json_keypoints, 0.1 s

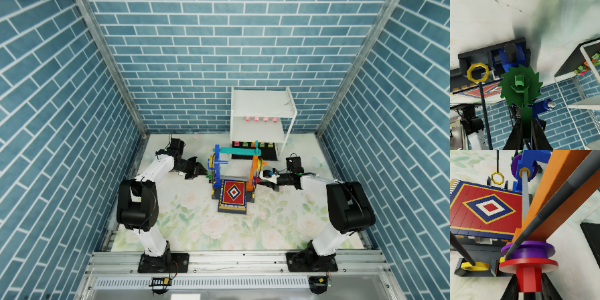R 338 -122 83, 22 84 -49, 96 -10 26, 23. L 357 146 132, 12 -73 -67, 96 -9 27, 11. Camera -122 58 892, 63 -1 -78, -1 -100 0
{"right": {"points": [311.3, -223.5, 142.0, 317.1, -120.1, 77.7, 358.6, -124.4, 89.1]}, "left": {"points": [341.8, 233.3, 212.7, 371.5, 144.2, 136.5, 341.8, 147.0, 128.0]}}

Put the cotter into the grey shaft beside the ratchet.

{"right": {"points": [314.7, -223.5, 143.2, 327.7, -120.4, 82.4, 347.2, -122.3, 86.6]}, "left": {"points": [342.0, 233.2, 213.0, 366.3, 144.7, 135.1, 347.1, 146.5, 129.6]}}
